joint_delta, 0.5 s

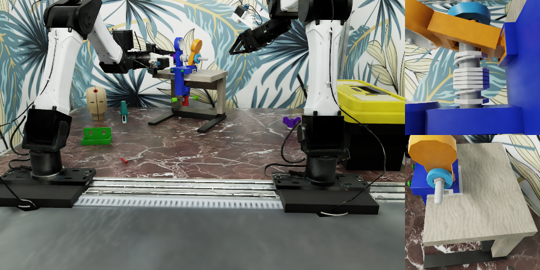R joints 6 103 94 -36 -44 -38, 460 -140 268, 43 75 -50, 88 -48 3, 43. L joints -10 119 76 46 49 90, 520 78 240, 50 -87 2, 3 -1 -100, 26. Camera -658 -73 354, 95 4 -32, 4 -100 0

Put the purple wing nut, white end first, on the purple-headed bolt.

R473603588371637341499 L494495507471504502489
